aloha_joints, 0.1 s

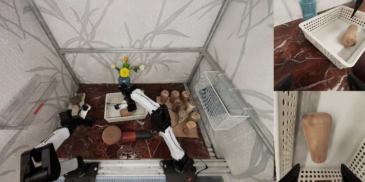R joints 39 136 131 -75 2 -70, 394 1 110, 15 8 -99, 93 32 17, 72. L joints 17 75 30 1 46 33, 328 274 127, 68 -55 -48, -62 -78 1, 95. Camera -91 -45 878, 64 -1 -76, -4 -100 -1
[0.292, 1.309, 0.531, 0.017, 0.798, 0.580, 1.00, 0.672, 2.382, 2.282, -1.314, 0.036, -1.230, 0.76]

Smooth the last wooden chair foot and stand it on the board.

[0.292, 1.309, 0.531, 0.017, 0.798, 0.580, 1.00, 0.658, 2.413, 2.304, -1.332, 0.000, -1.268, 0.76]
